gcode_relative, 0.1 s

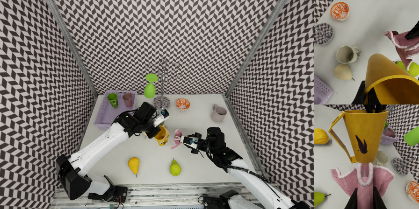R 261 -70 195, 38 81 -44, 88 -17 44, 18. L 292 70 239, 40 -43 -81, -80 -60 -7, 5. Camera -69 44 879, 63 5 -77, 9 -100 1

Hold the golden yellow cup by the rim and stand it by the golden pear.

T1 G91 G1 X0.0 Y0.0 Z0.0 A0.0 B0.0 C0.0 S0.0
T2 G91 G1 X0.0 Y0.0 Z0.0 A0.0 B0.0 C0.0 S0.0
